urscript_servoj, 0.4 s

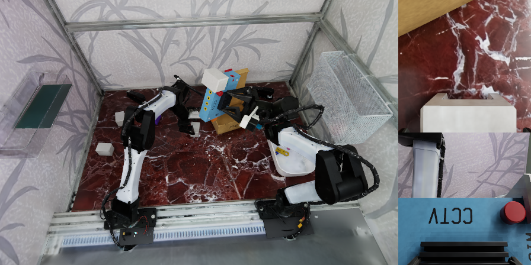R joints 12 76 41 65 -65 -49, 275 -83 359, 15 96 22, 19 -25 95, 64. L joints -24 135 112 -59 25 73, 411 37 46, -7 -44 -90, -98 17 -1, 84. Camera -199 32 872, 57 -2 -82, -6 -100 -2
servoj([0.2180, 1.3273, 0.7166, 1.1375, -1.1390, -0.8579]) # right
rq_move(80) # right
servoj([-0.4182, 2.3484, 1.9518, -1.0385, 0.4342, 1.2758]) # left
rq_move(25) # left

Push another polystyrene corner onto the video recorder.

servoj([0.2180, 1.3273, 0.7166, 1.1375, -1.1417, -0.8579]) # right
rq_move(194) # right
servoj([-0.4304, 2.3626, 1.9043, -0.9791, 0.4147, 1.2559]) # left
rq_move(28) # left
